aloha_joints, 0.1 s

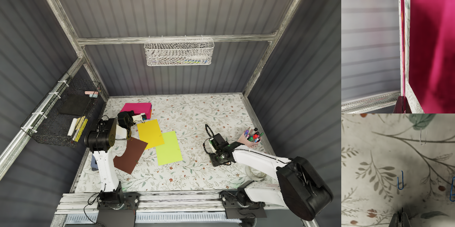R joints 26 76 30 -35 5 13, 194 -222 14, 18 0 -98, 23 -97 4, 6. L joints 2 126 55 55 1 90, 546 318 58, 96 1 -29, -29 0 -96, 1. Camera -79 23 821, 62 2 -79, -1 -100 -3
[0.036, 2.204, 0.962, 0.952, 0.018, 1.577, 0.01, 0.447, 1.331, 0.530, -0.604, 0.091, 0.225, 0.06]

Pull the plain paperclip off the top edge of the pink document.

[0.032, 2.206, 0.963, 0.922, 0.024, 1.579, 0.00, 0.453, 1.305, 0.512, -0.581, 0.071, 0.226, 0.01]
